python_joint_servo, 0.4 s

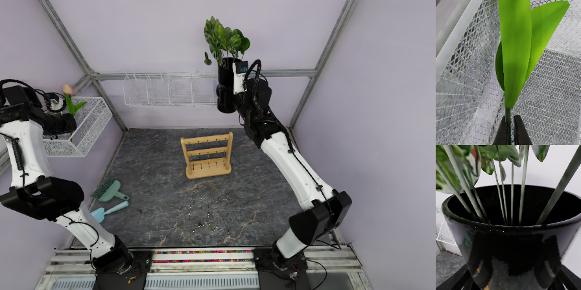R joints 24 96 104 -8 5 -1, 489 -115 478, 95 30 0, 30 -95 0, 79. L joints 30 116 138 -70 7 11, 444 540 327, 63 23 -74, 29 -95 -4, 4. Camera -51 -60 791, 64 -1 -77, -2 -100 0
right.servo_j([0.414, 1.671, 1.809, -0.133, 0.094, -0.009])
right.gripper.move(0.079)
left.servo_j([0.517, 2.031, 2.408, -1.214, 0.116, 0.197])
left.gripper.move(0.004)

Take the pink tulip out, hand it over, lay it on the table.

right.servo_j([0.164, 1.616, 1.446, 0.147, -0.015, -0.007])
right.gripper.move(0.037)
left.gripper.move(0.000)
